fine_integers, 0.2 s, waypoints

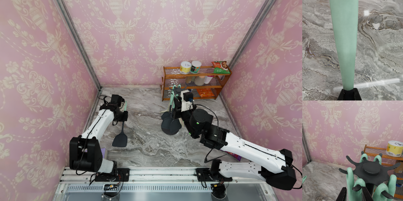R 271 -60 396, 96 29 -3, 29 -96 2, 20. L 324 262 126, 35 -9 -93, -9 -99 6, 11. Camera -125 67 877, 63 0 -78, 0 -100 -1
27094,-6039,39641,-21011,-3325,-20477,2038,32449,26161,12577,30099,-1184,5532,1078

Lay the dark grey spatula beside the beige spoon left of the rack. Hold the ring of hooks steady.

27460,-7006,40231,-22009,-976,-21776,2118,33628,28889,10257,30513,-1312,3659,0
